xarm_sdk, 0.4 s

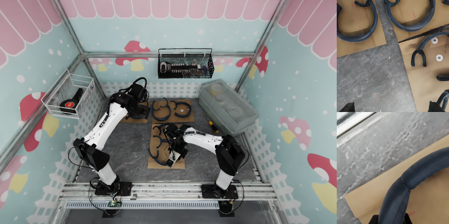R 158 -48 78, -27 16 -95, 49 87 1, 20. L 355 159 268, 44 -6 -90, -25 -97 -6, 70. Camera -151 -6 914, 63 1 -78, 2 -100 1
right.set_servo_cartesian([157.5, -47.8, 78.0, 179.6, -18.1, 150.7])
right.set_gripper_position(181)
left.set_servo_cartesian([355.3, 159.5, 267.7, -176.3, -26.2, -15.9])
left.set_gripper_position(644)

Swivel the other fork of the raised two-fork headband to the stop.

right.set_servo_cartesian([154.2, -51.0, 50.1, 179.1, -20.4, 152.8])
right.set_gripper_position(0)
left.set_servo_cartesian([355.0, 159.6, 267.6, -176.2, -26.1, -15.9])
